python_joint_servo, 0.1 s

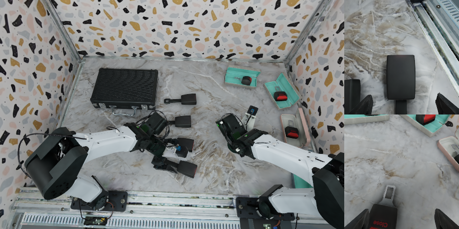R joints 36 79 37 -24 47 51, 287 -252 84, 65 -44 -62, -48 -87 12, 76. L joints -42 87 41 -21 44 57, 140 19 66, -25 -70 -67, -95 31 3, 74. Camera -94 32 823, 51 2 -86, 5 -100 0
right.servo_j([0.623, 1.379, 0.640, -0.425, 0.826, 0.890])
right.gripper.move(0.076)
left.servo_j([-0.739, 1.524, 0.713, -0.364, 0.770, 0.987])
left.gripper.move(0.074)

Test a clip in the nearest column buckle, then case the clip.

right.servo_j([0.702, 1.476, 0.708, -0.547, 0.876, 1.158])
right.gripper.move(0.077)
left.gripper.move(0.076)
